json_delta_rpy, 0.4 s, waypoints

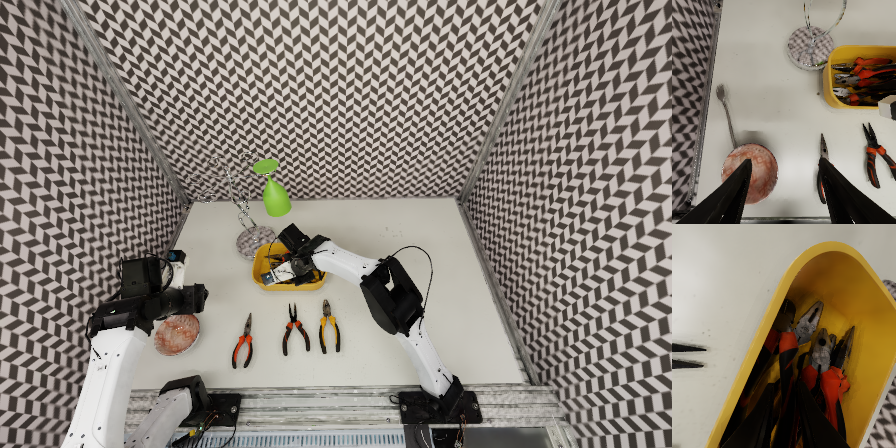R 364 97 50, 21 40 -89, 83 41 38, 26. L 232 329 183, 57 1 -82, 1 -100 0, 67. Camera -106 -51 869, 64 0 -77, -1 -100 -1

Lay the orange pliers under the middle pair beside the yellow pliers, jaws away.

{"right": {"position": {"x": 0.1, "y": 0.0, "z": -0.9}, "rotation": {"roll": 0.0, "pitch": 0.0, "yaw": -0.1}, "grip": 0.00}, "left": {"position": {"x": -0.1, "y": 0.0, "z": -0.3}, "rotation": {"roll": 0.0, "pitch": 0.1, "yaw": 0.1}}}
